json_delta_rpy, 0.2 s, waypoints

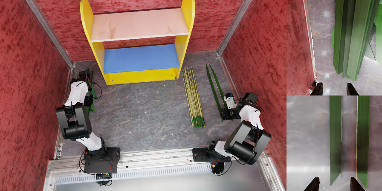R 227 -417 52, 32 2 -95, 9 -100 1, 37. L 258 444 102, -9 45 -89, 12 -88 -46, 30. Camera -150 47 968, 48 3 -88, 1 -100 -2

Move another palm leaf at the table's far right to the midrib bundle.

{"right": {"position": {"x": 1.7, "y": 0.3, "z": -2.7}, "rotation": {"roll": 1.0, "pitch": -0.4, "yaw": 1.5}, "grip": 0.44}, "left": {"rotation": {"roll": 0.0, "pitch": 0.0, "yaw": -0.1}}}
